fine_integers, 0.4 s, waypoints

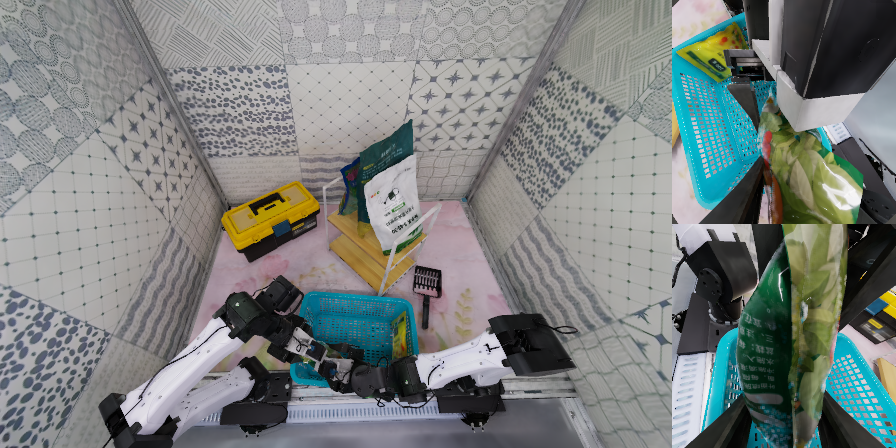R 50 95 127, 44 78 -46, 89 -30 34, 55. L 59 145 184, -18 -51 -84, -87 48 -10, 43. Camera -107 66 894, 63 -1 -78, -3 -100 -1
4978,9547,12709,-18168,-16028,-13981,5528,5924,14486,18413,13260,-23143,5066,4332

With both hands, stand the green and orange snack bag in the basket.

4287,10036,11400,-18096,-15696,-13861,1520,5379,14805,16805,13264,-22971,4836,330
